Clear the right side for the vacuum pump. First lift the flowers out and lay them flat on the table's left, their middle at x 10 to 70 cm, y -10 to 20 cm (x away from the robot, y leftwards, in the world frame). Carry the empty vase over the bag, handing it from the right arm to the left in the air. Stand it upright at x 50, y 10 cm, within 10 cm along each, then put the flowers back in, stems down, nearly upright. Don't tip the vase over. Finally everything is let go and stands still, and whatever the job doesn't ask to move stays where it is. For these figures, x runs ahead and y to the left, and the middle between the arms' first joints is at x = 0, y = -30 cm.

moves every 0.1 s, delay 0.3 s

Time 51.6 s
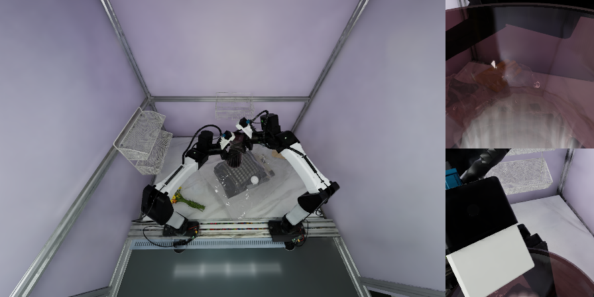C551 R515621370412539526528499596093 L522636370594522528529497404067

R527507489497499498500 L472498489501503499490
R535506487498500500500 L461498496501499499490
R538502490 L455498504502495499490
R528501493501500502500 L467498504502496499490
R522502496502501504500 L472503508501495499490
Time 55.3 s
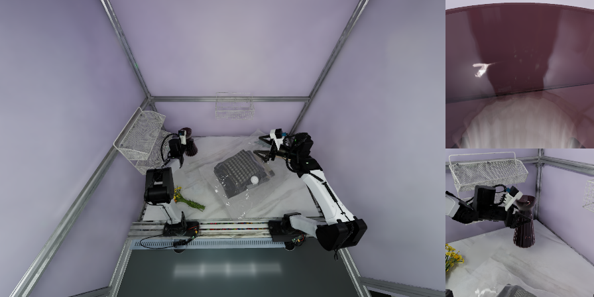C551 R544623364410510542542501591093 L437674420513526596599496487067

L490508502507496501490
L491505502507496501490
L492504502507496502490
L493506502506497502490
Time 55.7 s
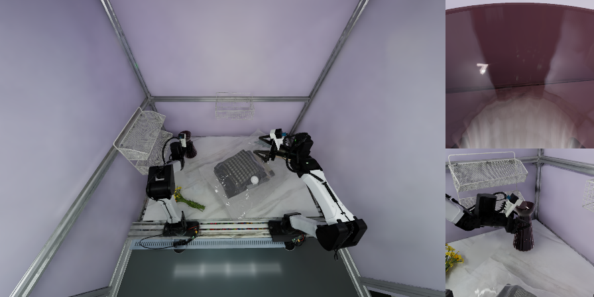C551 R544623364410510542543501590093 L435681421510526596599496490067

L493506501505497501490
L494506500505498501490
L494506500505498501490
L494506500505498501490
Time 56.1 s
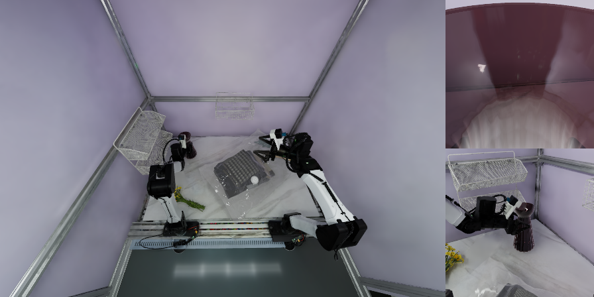C551 R544623364410510542543502590093 L434683421509524597600496492067

L495505500505498501490
L495502500505498501490
L495500500505498501490
L495500500504498501490
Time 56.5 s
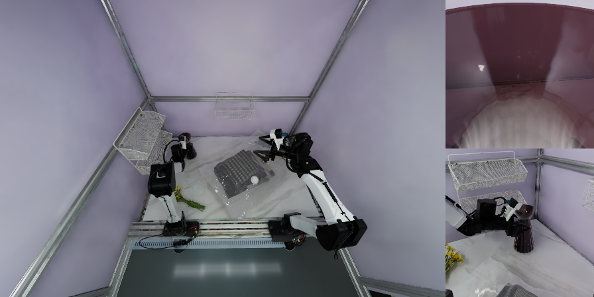C551 R544623364410510542543502590093 L434685421509524597600496492067

L495500499504498501490
L496501499504498501490
L496500500503498501490
L496500500
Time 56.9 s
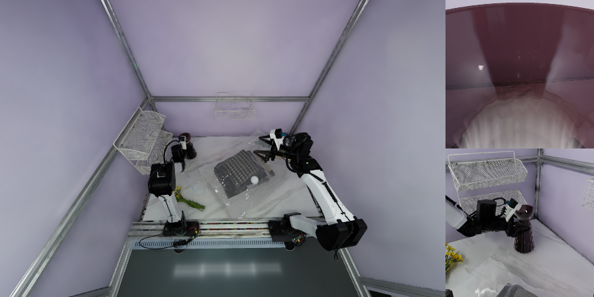C551 R544623364410510542543502590093 L434685421509523597600497492067

L497500500
hold
hold
hold
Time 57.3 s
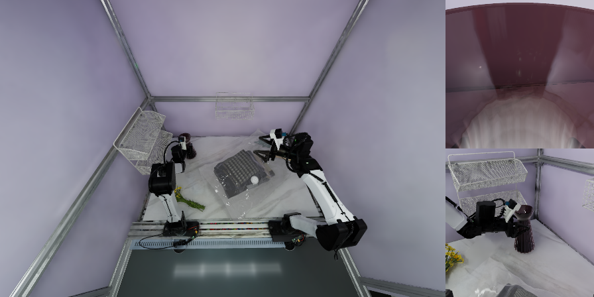C551 R544623364410510542543502590093 L433685421507520598600497494067

hold
L501500500500500500522
L501500500500500500522
L501504499499501500516
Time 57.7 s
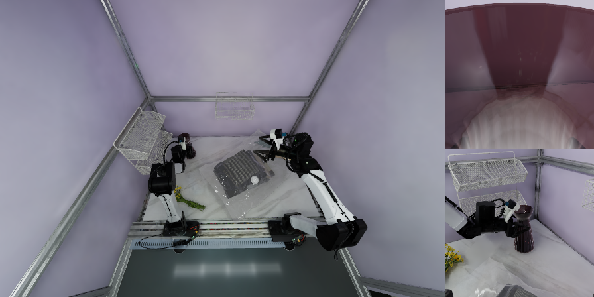C551 R544623364410510542543501590093 L433685421506520598600498494067

L501516498493501499500
L501521497491500499500
L501522497490500499500
L500518483491500499505
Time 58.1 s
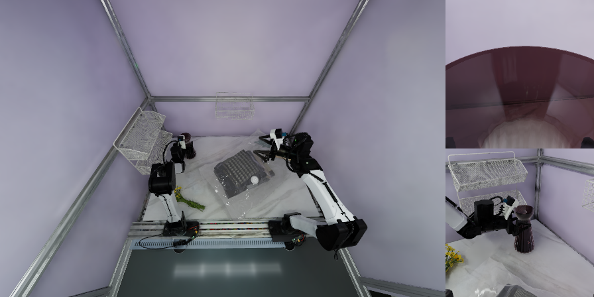C551 R544623364410510542543501590093 L433680422506511599600499494088

L500514468492500499506
L499509466493500499500
L499500464495500499500
L500497462495500498500
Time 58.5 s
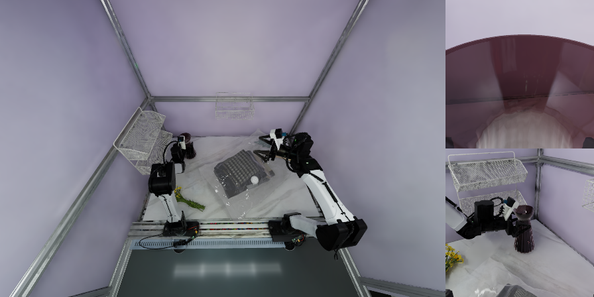C551 R544623364410510542543501590093 L433683419506516599600498494093

L502504465494500498500
L505505463491499496500
L506507461488498494500
L506510462487497493500
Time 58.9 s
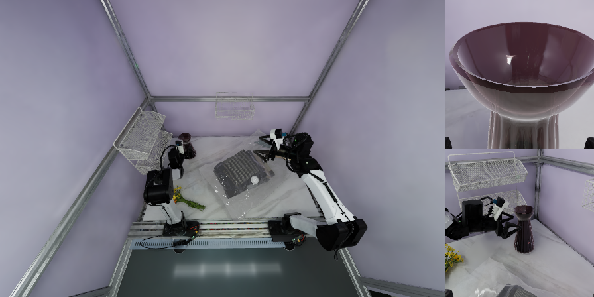C551 R544623364410510542543501590093 L432679407504517599600498496093

L507510459485495491500
L507515457482493489500
L508521458480493489500
L510522456479493489500
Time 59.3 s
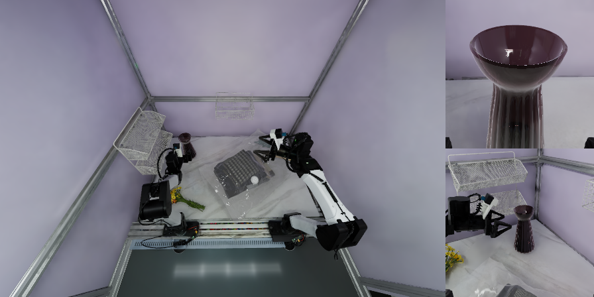C551 R544623364410510542543501590093 L433673395502521598600492499093

L509525454476492488500
L508529456476492489500
L506528453475491488500
L504529451474491487500
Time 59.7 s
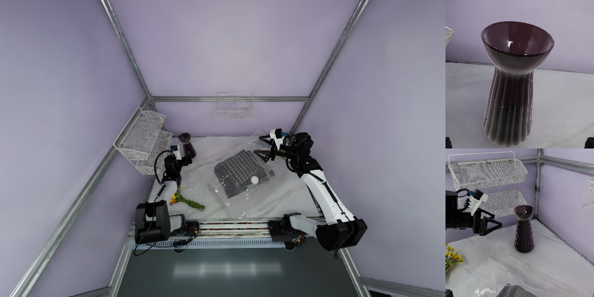C551 R544623364410510542543501590093 L436670385500529596599484505093

L503526458477492489500
L502519456478491489500
L501517453477491488500
L500516461480493490500
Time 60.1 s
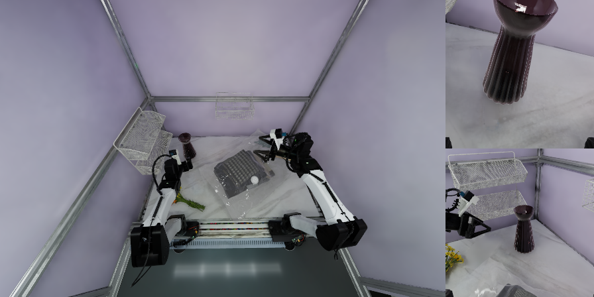C551 R544623364410510542543501590093 L437672371497545589595474516093

L498516458479492490500
L495520454477491488500
L492521448475490486500
L490519446475489485500
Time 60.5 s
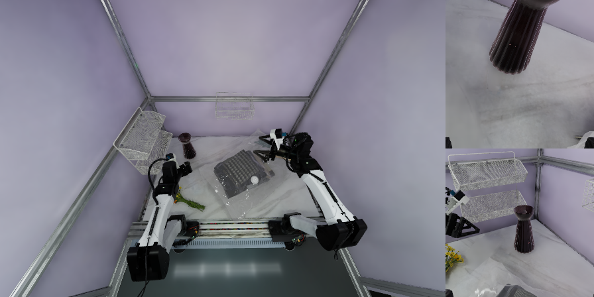C551 R544623364410510542543501590093 L438672363496555583592469525093

L492520446474491484500
L494522446473492483500
L493523446473493482500
L493524446474494481500
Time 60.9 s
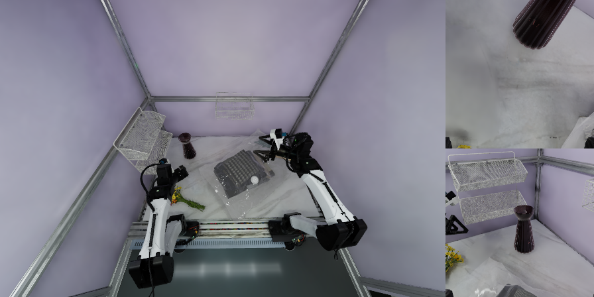C551 R544623364410510542543501590093 L432673350493569572583464542093

L490525451476496482500
L490526457478499482500
L494522465481502484500
L498517473486504486500
